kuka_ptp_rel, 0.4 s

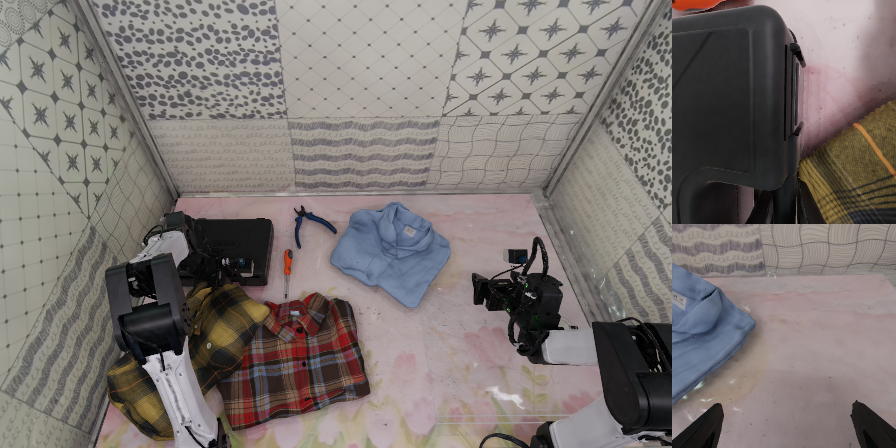R joints -1 90 23 42 -7 1, 386 -298 84, 90 9 -43, 6 -100 -6, 94. L joints 16 120 85 -45 22 107, 422 360 33, 23 -33 -92, -97 0 -25, 17. Camera -112 77 893, 64 0 -77, -1 -100 -1

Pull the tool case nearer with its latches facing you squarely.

L: PTP_REL {A1 -0.11, A2 -0.19, A3 -0.44, A4 0.33, A5 -0.18, A6 -0.46}
L: GRIP(14.0)
